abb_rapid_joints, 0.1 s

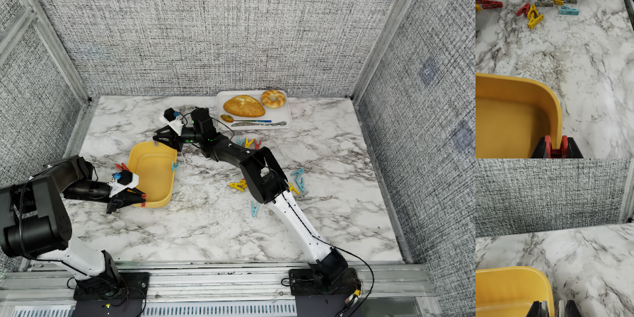R joints 38 160 127 25 -49 0, 471 220 98, 7 99 -11, 99 -8 -8, 15. L joints 19 92 50 -66 56 111, 231 236 100, 10 -84 -53, -99 -12 1, 15. Camera -158 -32 886, 56 -3 -83, -2 -100 2
T_ROB_R: MoveAbsJ [37.7,160.2,127.4,24.9,-49.2,-0.1], vmax, fine, tool0;
T_ROB_R: g_MoveTo 15.1;
T_ROB_L: MoveAbsJ [19.2,92.3,49.9,-65.8,56.4,110.9], vmax, fine, tool0;
T_ROB_L: g_MoveTo 15.2;

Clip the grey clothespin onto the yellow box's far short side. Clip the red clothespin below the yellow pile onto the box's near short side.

T_ROB_R: MoveAbsJ [37.7,160.1,127.6,25.4,-49.1,0.1], vmax, fine, tool0;
T_ROB_R: g_MoveTo 50.0;
T_ROB_L: MoveAbsJ [19.2,92.3,49.9,-65.8,56.2,110.9], vmax, fine, tool0;
T_ROB_L: g_MoveTo 50.2;
